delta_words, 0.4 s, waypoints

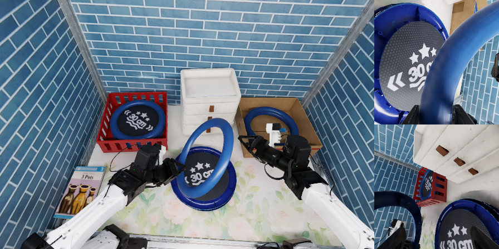R 238 631 412, -64 31 70, 54 83 12, 71. L -10 704 327, 72 58 38, 58 -80 13, 36. Camera 885, 2 79 62, 100 -3 0

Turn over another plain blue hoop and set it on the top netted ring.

R right 50 down 44 near 21 tipnear 12 cw 3 tipright 30 close 15 L left 57 down 38 away 24 tipaway 6 cw 3 tipleft 32 close 5
